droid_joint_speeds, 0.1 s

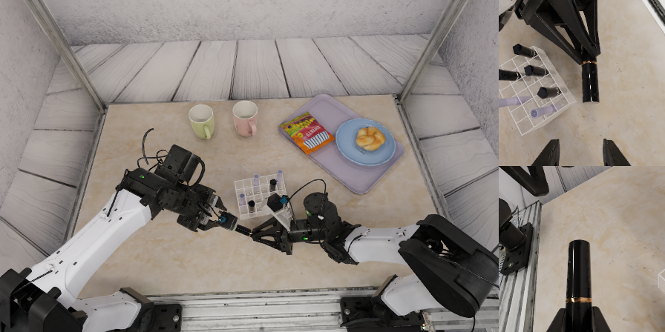R joints 41 87 22 38 -43 7, 184 3 102, 6 94 -33, 89 -20 -42, 19. L joints -30 76 63 -57 27 86, 209 99 176, 5 -55 -83, -84 43 -33, 32. Camera -83 26 873, 53 -1 -85, -3 -100 -1

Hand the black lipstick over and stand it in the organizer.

[0.00, 0.00, 0.01, 0.00, -0.01, 0.01, 0.92, 0.01, 0.00, -0.04, 0.04, 0.02, -0.04, 0.65]
